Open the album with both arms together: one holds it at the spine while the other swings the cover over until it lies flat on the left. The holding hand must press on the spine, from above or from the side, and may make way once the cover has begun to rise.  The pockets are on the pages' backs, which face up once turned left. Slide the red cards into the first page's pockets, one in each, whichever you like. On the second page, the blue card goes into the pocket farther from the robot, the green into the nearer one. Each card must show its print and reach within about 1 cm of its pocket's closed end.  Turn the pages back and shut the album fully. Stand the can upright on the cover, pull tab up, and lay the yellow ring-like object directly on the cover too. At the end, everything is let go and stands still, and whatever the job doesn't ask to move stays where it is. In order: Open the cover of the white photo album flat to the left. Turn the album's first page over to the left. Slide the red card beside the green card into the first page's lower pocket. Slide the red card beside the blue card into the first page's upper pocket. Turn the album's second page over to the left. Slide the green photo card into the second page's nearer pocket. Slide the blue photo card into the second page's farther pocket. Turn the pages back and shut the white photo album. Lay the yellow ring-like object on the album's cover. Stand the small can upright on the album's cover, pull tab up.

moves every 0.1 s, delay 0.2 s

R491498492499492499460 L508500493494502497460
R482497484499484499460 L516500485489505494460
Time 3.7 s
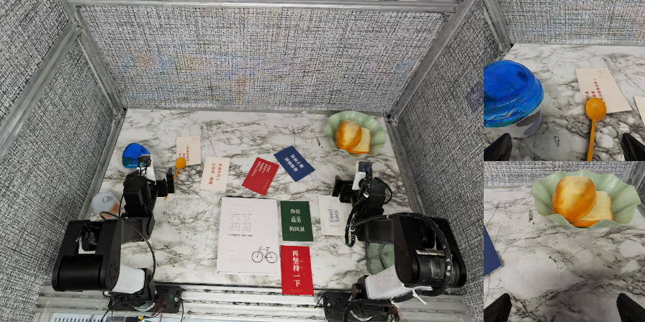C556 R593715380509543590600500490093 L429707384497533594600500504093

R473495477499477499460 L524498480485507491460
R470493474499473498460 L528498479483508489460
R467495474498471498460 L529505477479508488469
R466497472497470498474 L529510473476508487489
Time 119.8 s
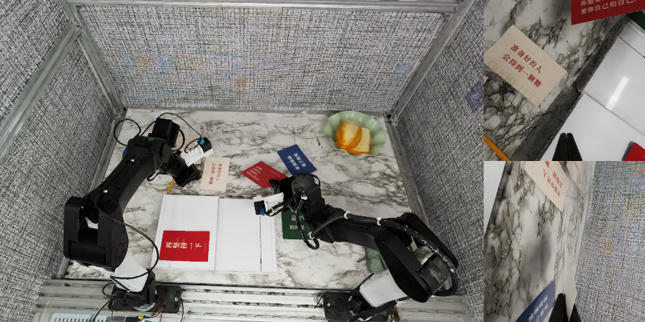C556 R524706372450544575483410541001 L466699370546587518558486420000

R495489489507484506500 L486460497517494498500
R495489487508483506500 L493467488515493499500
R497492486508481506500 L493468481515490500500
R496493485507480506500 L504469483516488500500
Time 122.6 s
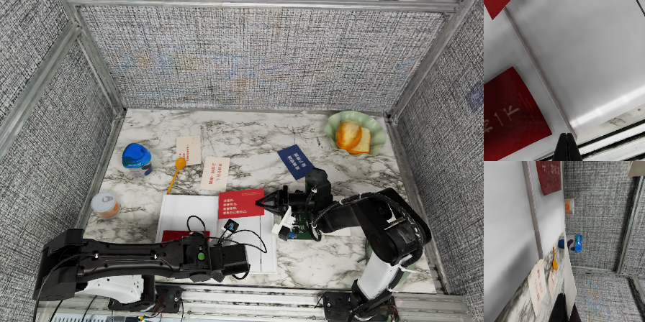C556 R510707352402520505480402506001 L482715313505592538586515452000

R496508499503499502500 L534499511504496480500
R497509498 L534497511504497480500
R498506498 L535490511504497480500
R499507499 L535484511504497480500
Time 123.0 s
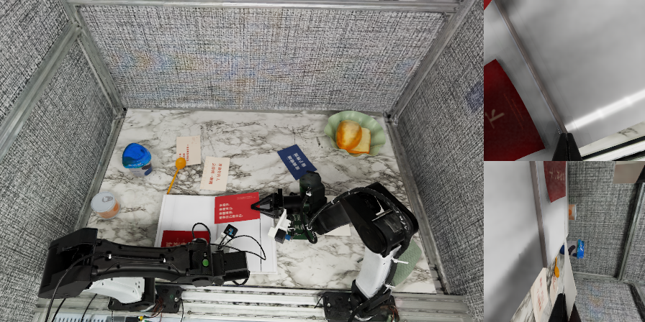C556 R508710351402519503481402504001 L481722313504592539587516454000

R499509498 L533481510503497481500
R499511498 L531481510503497482500
R499510498 L530480510503497482500
R500509498 L530481510503497483500
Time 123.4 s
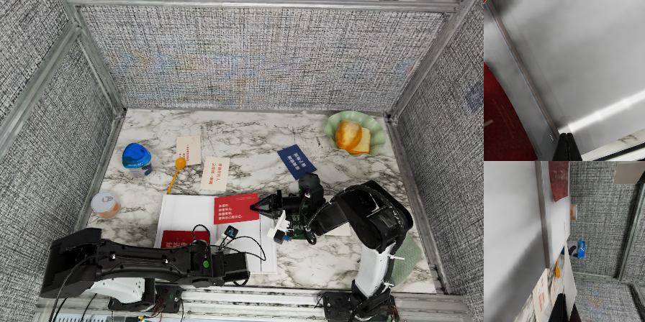C556 R507712351402519503482402503001 L482723313506592539588514454000

R500509498 L528481509503498484500
R501508498 L525483507503498486500
R501506497 L520486506502499489500
R501504497 L513491504501499493500
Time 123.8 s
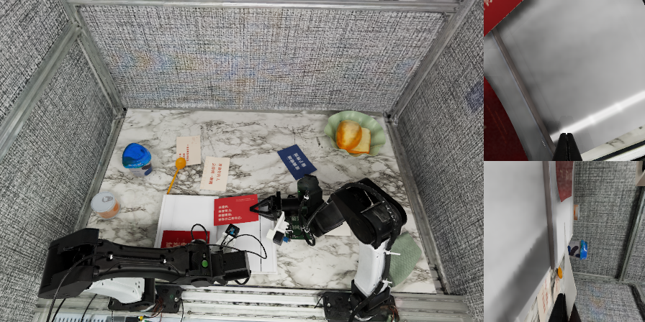C556 R507715351402519503481402502001 L487721314514590540589506455000

R501503497 L506496502501500497500
R501504497 L502499500
R501504497
R501504497
